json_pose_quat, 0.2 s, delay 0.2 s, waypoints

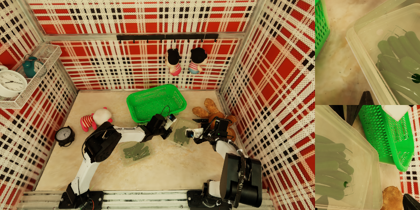R 343 -275 110, 68 50 -53, 65 -9 76, 92. L 379 -147 40, 44 -66 -60, -83 -55 0, 0. Camera -122 -65 877, 64 0 -77, -1 -100 -1
{"right": {"position": [0.343, -0.275, 0.110], "rotation": [0.113, 0.567, 0.666, 0.471], "gripper": 0.092}, "left": {"position": [0.379, -0.147, 0.040], "rotation": [0.209, 0.789, -0.423, 0.392], "gripper": 0.000}}

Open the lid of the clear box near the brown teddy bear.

{"right": {"position": [0.343, -0.270, 0.115], "rotation": [0.107, 0.568, 0.666, 0.472], "gripper": 0.091}, "left": {"rotation": [0.208, 0.791, -0.420, 0.392]}}
